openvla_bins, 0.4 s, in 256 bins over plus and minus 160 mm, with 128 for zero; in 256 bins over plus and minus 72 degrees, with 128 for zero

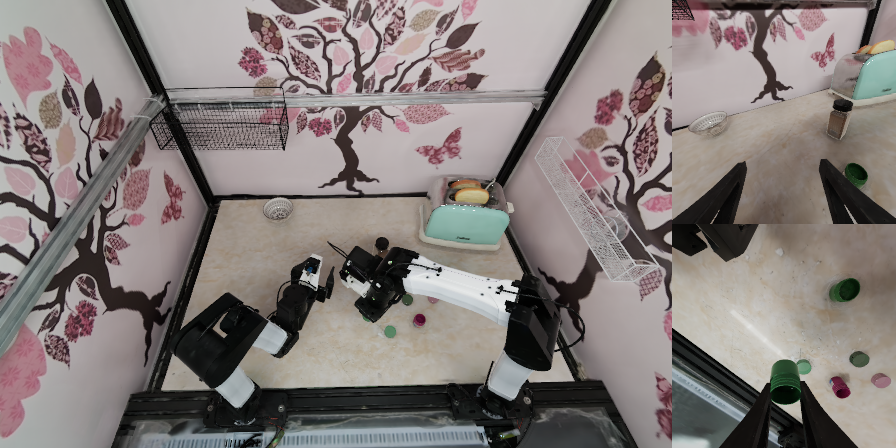R 92 232 796, -11 60 79, 69 -53 49, 29. L -48 126 875, 32 -64 70, 94 32 -14, 71. Camera 890, -1 -64 -77

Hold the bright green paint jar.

155 103 123 130 124 130 54 159 129 113 135 133 135 203
